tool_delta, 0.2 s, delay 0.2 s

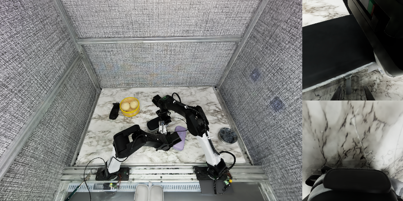R 74 863 508, -1 100 0, 45 0 -89, 82. L 54 860 418, -9 58 81, 99 1 11, 27. Camera 885, -2 77 64, 100 2 0

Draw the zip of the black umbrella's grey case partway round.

R500500500500500500488 L498497504500498502489
